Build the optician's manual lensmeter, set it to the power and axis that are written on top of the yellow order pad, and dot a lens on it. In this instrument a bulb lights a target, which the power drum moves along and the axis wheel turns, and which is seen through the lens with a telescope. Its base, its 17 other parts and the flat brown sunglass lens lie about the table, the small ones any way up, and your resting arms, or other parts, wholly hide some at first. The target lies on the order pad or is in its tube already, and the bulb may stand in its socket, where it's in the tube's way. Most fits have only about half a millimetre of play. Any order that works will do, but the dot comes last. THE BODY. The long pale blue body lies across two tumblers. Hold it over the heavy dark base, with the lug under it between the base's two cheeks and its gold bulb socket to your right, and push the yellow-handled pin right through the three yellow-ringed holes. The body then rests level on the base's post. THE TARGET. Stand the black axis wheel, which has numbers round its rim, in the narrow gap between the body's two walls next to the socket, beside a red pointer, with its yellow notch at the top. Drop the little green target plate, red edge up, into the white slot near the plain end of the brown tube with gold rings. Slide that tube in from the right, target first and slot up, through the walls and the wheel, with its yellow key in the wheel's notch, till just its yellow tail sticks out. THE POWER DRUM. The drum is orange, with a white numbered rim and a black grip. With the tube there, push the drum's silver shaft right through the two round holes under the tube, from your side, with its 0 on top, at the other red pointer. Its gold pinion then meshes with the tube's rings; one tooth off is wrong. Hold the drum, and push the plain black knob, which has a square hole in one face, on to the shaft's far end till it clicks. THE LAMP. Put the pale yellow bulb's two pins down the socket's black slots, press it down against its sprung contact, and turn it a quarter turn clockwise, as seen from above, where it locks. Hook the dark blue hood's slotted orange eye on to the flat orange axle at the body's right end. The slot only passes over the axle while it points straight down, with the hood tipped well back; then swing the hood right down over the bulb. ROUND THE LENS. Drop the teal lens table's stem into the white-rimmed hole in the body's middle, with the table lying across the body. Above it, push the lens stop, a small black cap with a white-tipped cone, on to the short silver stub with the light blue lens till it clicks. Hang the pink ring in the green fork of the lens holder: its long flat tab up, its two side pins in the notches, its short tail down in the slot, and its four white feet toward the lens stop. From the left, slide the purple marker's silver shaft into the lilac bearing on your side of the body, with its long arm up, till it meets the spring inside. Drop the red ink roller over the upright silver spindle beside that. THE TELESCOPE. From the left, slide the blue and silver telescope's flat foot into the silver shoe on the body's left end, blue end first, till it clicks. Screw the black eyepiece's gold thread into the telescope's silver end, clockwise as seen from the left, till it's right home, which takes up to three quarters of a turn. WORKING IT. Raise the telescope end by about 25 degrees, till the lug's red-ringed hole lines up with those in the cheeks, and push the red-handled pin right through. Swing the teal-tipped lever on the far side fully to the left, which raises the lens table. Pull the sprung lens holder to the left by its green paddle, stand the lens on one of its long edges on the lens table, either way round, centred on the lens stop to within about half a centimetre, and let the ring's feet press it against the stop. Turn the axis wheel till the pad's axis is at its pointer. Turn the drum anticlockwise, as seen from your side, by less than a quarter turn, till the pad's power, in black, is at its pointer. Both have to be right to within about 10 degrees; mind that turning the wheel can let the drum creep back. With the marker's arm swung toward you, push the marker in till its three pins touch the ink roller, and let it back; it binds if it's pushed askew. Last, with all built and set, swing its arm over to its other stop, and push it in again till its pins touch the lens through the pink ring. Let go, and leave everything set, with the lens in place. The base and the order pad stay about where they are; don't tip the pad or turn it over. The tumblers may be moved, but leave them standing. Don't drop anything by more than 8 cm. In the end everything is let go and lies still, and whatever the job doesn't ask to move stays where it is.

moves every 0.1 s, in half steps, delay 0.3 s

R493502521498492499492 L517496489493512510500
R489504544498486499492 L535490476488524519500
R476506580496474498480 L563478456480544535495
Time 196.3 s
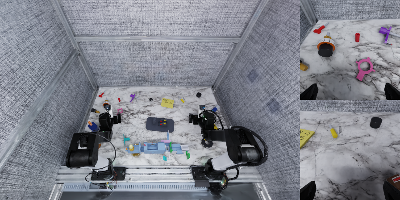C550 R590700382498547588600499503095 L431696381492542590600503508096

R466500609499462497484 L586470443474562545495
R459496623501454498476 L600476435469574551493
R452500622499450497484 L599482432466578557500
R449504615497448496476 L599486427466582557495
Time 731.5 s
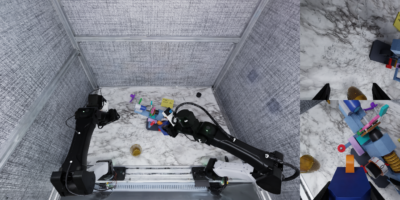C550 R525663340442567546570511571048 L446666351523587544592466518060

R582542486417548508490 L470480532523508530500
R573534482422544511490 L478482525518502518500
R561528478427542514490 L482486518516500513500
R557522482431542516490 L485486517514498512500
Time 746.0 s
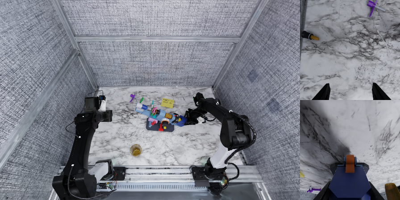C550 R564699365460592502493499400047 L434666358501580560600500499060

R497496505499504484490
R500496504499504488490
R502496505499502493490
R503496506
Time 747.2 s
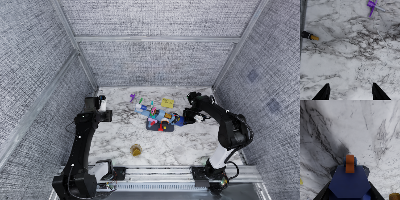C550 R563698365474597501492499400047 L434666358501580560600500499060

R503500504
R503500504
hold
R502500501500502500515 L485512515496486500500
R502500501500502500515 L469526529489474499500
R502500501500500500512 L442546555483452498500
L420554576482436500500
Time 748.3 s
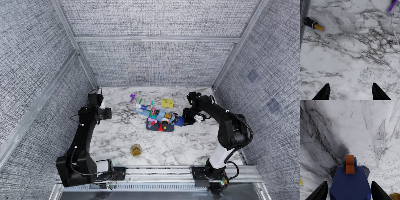C550 R563698365475597501492499400061 L427676365491588547598499520060

R513470496 L396552583495418518500
R513468496 L395554580495418522500
R518452496 L398556575496420525500
R521436495 L397558564496420529500
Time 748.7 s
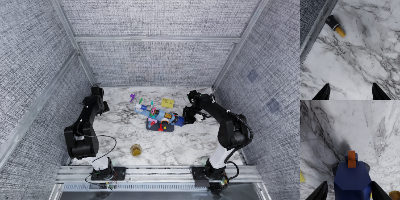C550 R563695366475597501491499400061 L413686379473591533583505555060

R518444496 L397560555495422531500
R514462491 L399562551494424533500
R509480487 L428542521491446527500
R507482490 L458522489490466520500
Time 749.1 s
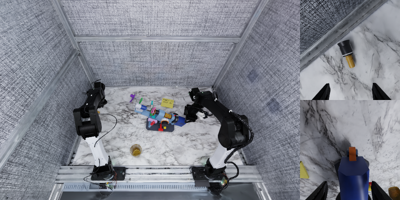C550 R564690367475597501490499401061 L399696396455587519557512581060

R505482494504498500500 L483502464486482513500
R506484497506498501500 L488494471490490511500
R503488499 L491494477489494508500
R502496501 L492496480490496506500
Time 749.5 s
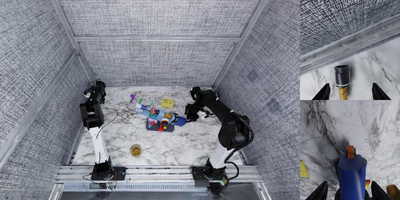C550 R565688365475597500490497400061 L389703403444583507534515593060

L495496484493498505500
R500506500 L496500491494500503500
R501506498 L498502495
R501506498 L499502497
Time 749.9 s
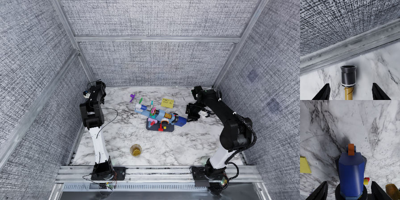C550 R566685365474597502491500400061 L388702401442581503530518593060

R501506498
R501506498
R501506498
R501506498 L501504503
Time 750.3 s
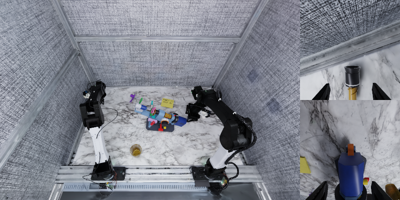C550 R566685365474597502491500400061 L387702400441580501530521593060

R500504500 L502504501
L502504501
L502504501
L502504501
L490524502504500497500
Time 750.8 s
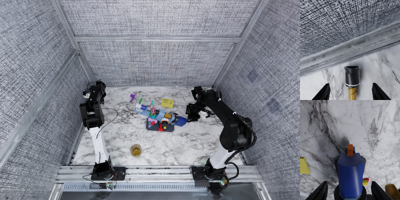C550 R566686365475597502491499400061 L387702400441580501530521593060

L483540502506500497500
L482542500506500497500
L485540499507500495494
L488534505510502494494
L493532510510502494500
L494528508509502496500
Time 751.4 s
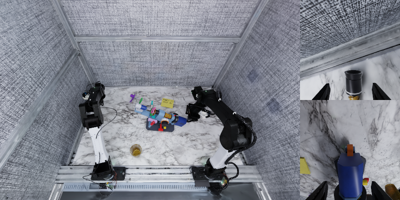C550 R566686365475597502491499400061 L385706399440580501529520593059

L495516509509502496500
L497520505505502496500
L498520504505502496500
L498520504505502496500
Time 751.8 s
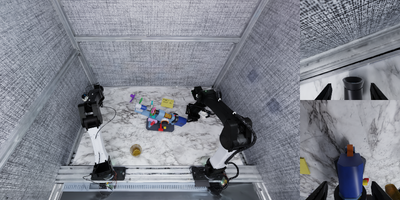C550 R566686365475597501491499400061 L383710400441581503530518594055

L497526501
L497528501
L497530501
L500528500
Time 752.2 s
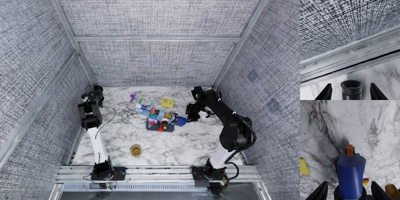C550 R566686365475597501491499400061 L382711400441580505530516594055

L503526499
L505522498
L505518498
L506518497
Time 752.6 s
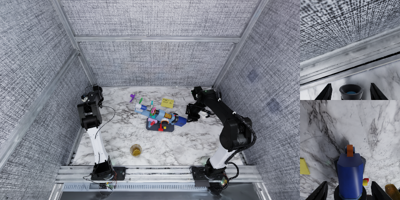C550 R566686365475597501491499400061 L380712400441580506530515594055

L506518497
L504516497
L503510499
L500504500
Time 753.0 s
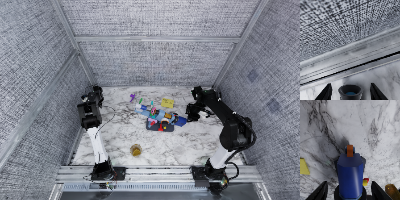C550 R566686365475597501491499400061 L381713400441581506530515594055

hold
hold
hold
hold
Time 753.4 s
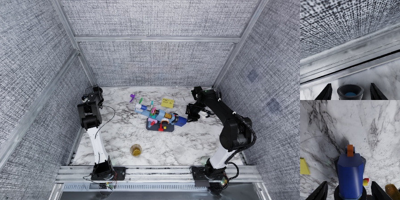C550 R566686365475597501491499400061 L381715400443582506531514594055

L500500500500500500465
L500500500498500499465
L500500500500500500481
L500498500500500500487
L500500500500500500487
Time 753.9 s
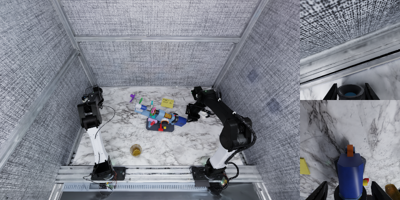C550 R566686365475597501491499400061 L381715400443582506531514594037

L500500500500500500487
L500484500
L500468500
L500444500
L499420502
L498424504
L499438502
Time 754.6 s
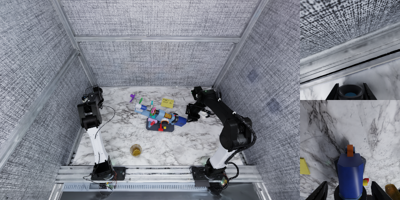C550 R566686365475597501491499400061 L381715400443582506531515594034

L501454498
L499454502
L497452505507500504490
L498454508507500504490
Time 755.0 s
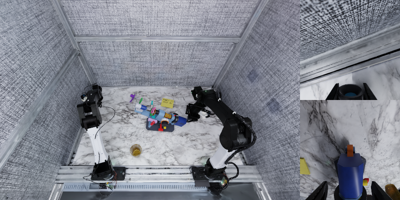C550 R566686365475597501491499400061 L381711400444582504531517594034

L497458510508500502490
L499474506
L500494500
L499508497
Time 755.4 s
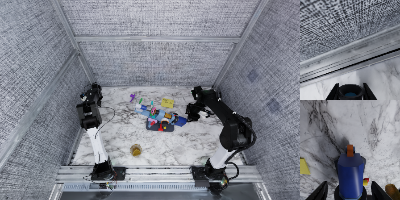C550 R566686365475597501491499400061 L381707400443582505531516594034

L501512498
L501512498
L501510498
L501510498
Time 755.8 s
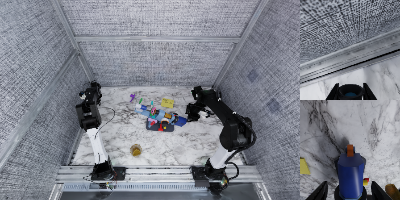C550 R566686365475597501491499400061 L381704400443582507531514594034

L501510498
L501510498
L501510498
L501510498
L505508498499500502490
L508506497501500503490
L529490492511506508490
L545470487524508515490
L574428484544514523490
L589384502567518531490
L596366510583518532490
L595366513588514530490
